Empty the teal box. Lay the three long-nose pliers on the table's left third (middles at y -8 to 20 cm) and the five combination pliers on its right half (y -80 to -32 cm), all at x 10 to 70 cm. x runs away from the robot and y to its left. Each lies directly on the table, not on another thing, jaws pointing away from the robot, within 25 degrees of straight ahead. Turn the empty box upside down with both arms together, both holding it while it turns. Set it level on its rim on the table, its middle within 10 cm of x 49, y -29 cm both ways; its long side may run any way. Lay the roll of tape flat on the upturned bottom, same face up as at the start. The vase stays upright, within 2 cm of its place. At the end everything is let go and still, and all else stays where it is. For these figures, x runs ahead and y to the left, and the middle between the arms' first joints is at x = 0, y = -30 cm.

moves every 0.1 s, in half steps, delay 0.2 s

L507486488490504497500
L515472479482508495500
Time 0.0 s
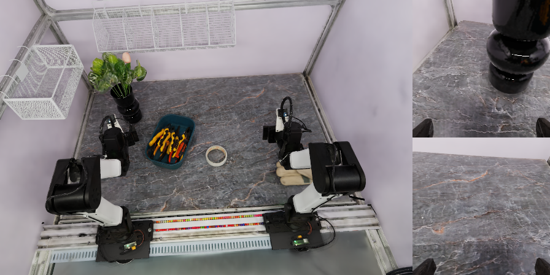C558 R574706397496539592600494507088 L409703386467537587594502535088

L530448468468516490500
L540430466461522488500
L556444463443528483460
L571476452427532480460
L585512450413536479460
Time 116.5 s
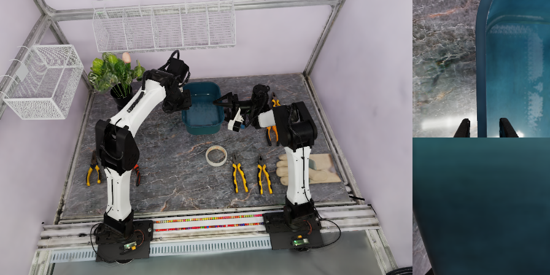C558 R508688402400501493499400505066 L478686400515593533598481507024

L485424479504506498540
L481400479512512495540
L478416495525534489540
L471432513537554484525
L470456530551568483516
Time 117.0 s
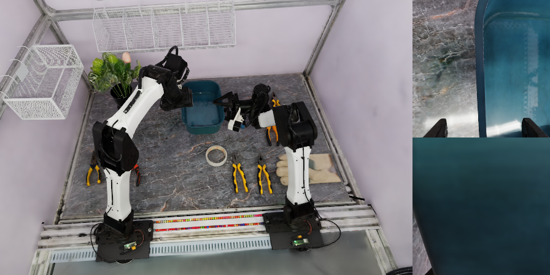C558 R508687402400500493500400502066 L477679398517593533598481502068

L480470547561576481500
L495472552571582484500
L503460554581584484500
L505450548591584489500
L502444542596580493500
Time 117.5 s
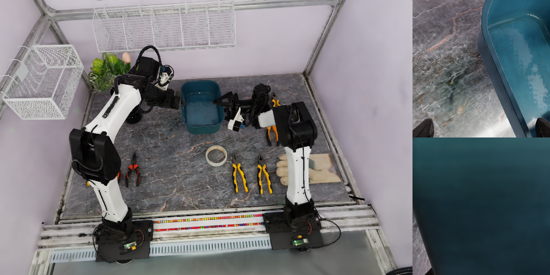C558 R508687402400500493500400503066 L468678400536583541592476468087

L498450534600576497500
L499452528602572499500
L501450518606568504500
L501446510610566506500
L504446502614562508500
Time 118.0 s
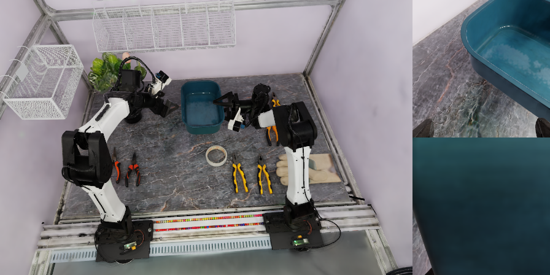C558 R508687402400500493500400503066 L464681406563558552564499423087

L504446496614560510500
L505454486616556512500
L507460480615552514500
L509478474613548516500
L512490471613544518500
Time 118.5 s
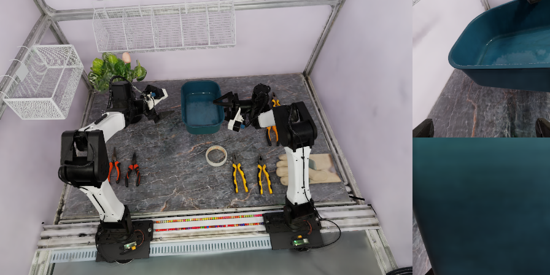C558 R508687402400500493500400503066 L463681406578532554536548420087

L514504469611542520500
L512516463609540522500
L512514465601534519500
L512510463595530519500
L510506468577524514500
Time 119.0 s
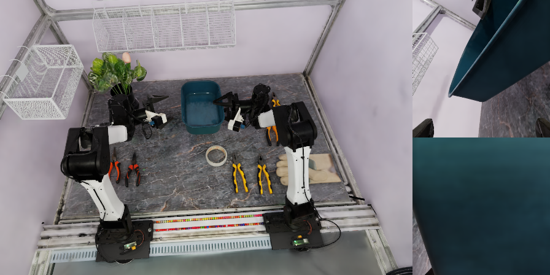C558 R508688402400500493500400503066 L464685400588511546512589457087

L507504474563520513500
L503500484542514508500
L501502490524508505500
L498504494512504501500
L498510496
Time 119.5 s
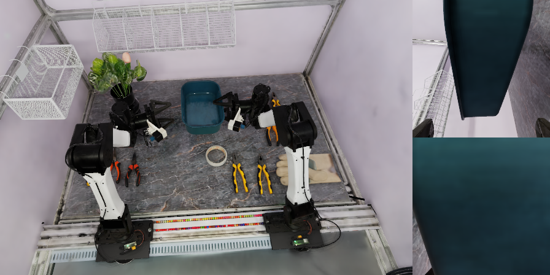C558 R508688402400500493500400503066 L466685395593501537501600495087

L498512496
L498514498
L496512498
L498506500
hold
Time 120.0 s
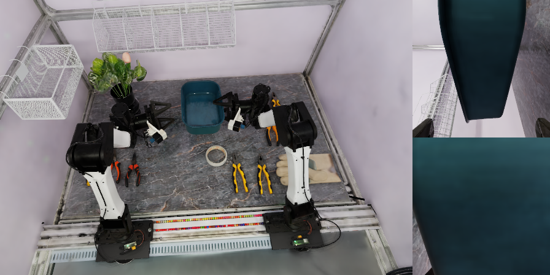C558 R508688402400500493500400503066 L466686395593500536500600500087

hold
hold
L514502503498508500500
L530502508498514500500
L553500515500524500500
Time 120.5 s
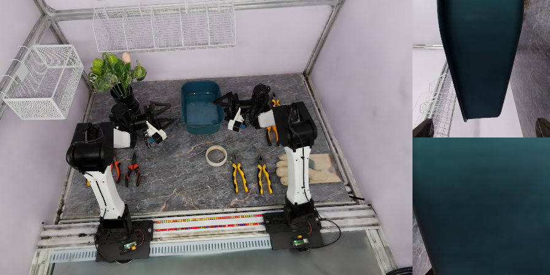C558 R508688402400500493500400503066 L466686395594500535500600499087

L573494520500532500500
L581492516500536502500
L579494514498536502500
L562498509498528502500
L548502507498524500500
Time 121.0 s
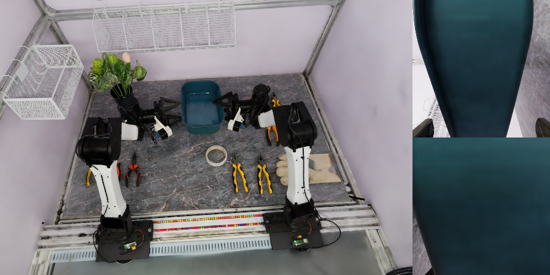C558 R508688402400500493500400503066 L476686398598500520500600499087

L530504502498516500500
L516500501498510500500
L510494501500504500460
L508490500500502500460
R500496502 L508494500498502502460
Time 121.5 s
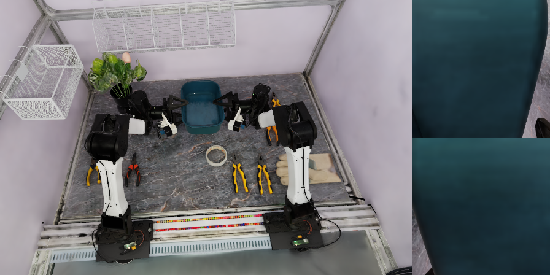C558 R508688401400500493500400503066 L483687399600500509500600498079

R500492502 L508494500498502502460
R500492500 L508494500498502502460
R500492500 L506494498500502500460
R500494500 L506496496
R500494498 L504496496
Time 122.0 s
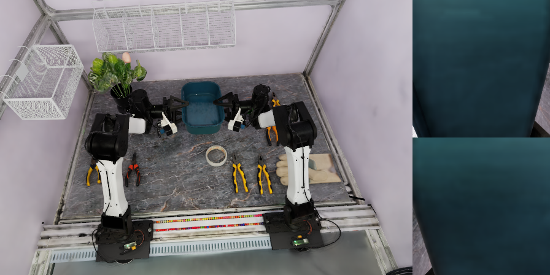C558 R508688402400500494499400504066 L483687400600500508500600499067

R500494498 L504496496
R498494498 L504496496
R498494498 L504496496
R498494498 L504496498
R498494498 L504496498
R498494500 L504496498
R498494498 L502496498
R498494500 L502496498
R498494500 L502496498
R498494500 L502496498
R498494500 L502496498
R498494500 L502496498
R498496500 L502498498
R500496500490500499490 L502498498488500499490
R500496500478500499490 L502498498476500499490
R500496502456500496490 L502498500454500498490
R500496502440500495490 L502498500436500497490
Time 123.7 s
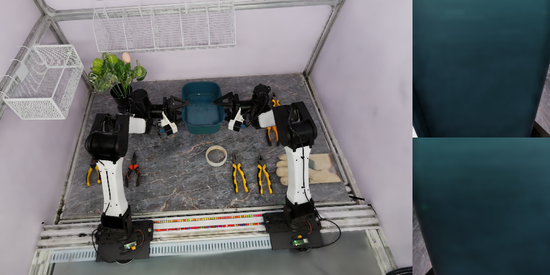C558 R508688402400500493499400507065 L483687400600500508500600496067

R500496504422500494490 L504498502420500496490
R500496506410502493490 L504498502408500493490
R500496508404502493490 L504498504402500493490
R502496508400502493490 L504498504398500493490
R501498510400502493490 L506498506398502493490
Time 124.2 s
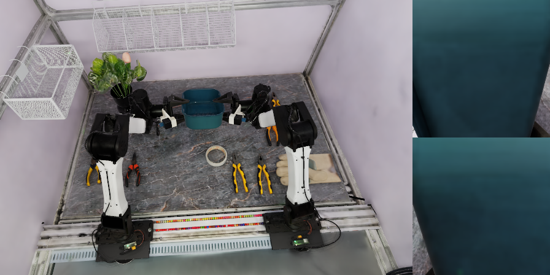C558 R508688402400501493496410544065 L484687400600500509503591459067

R501498512400504493490 L506498508398502493490
R501500514400504493490 L506498508398502493490
R503502514398504493490 L506502508396502493490
R503506516398504493490 L505504510396502493490
R503508518398506491490 L507506512396502493490
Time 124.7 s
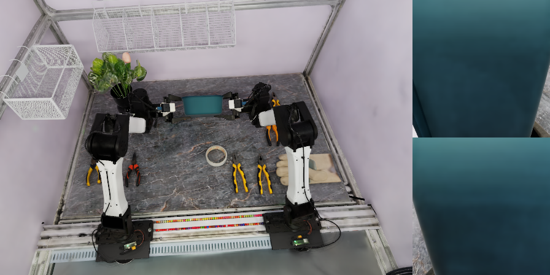C558 R508687402400500491493444583065 L484686401600500509507558419067

R503512518396506491490 L507508512396502493490
R503518520396506491490 L507512514394502494490
R505522520394506490490 L507516514392502494490
R505526522394506490490 L507520514392502494490
R505534522392506490490 L507528514390502494490
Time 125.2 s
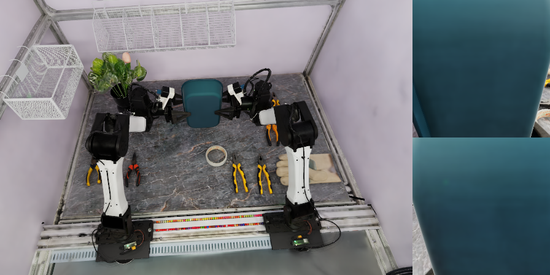C558 R509685403400500491491504599065 L484685402600500509509498400067

R505542524390504490490 L507534516388502494490
R505550524390504490490 L507542518388502494490
R503556526390504490490 L507548518388500494490
R503562524392504490490 L507550518390500494490
R503562526394504490490 L507550518392500494490
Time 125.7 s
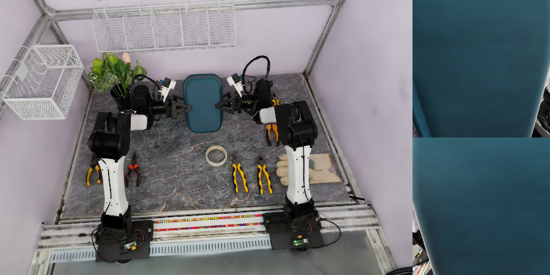C558 R510685406400500491493560580065 L485686404600501508507442419067

R505564528394504490490 L507552522394500492490
R505570528396504493490 L507556524396500493490
R505580528402504493490 L509566526402500495490
R507586528412504493490 L509572526412500495490
R507586526436504495490 L509572526436500497490
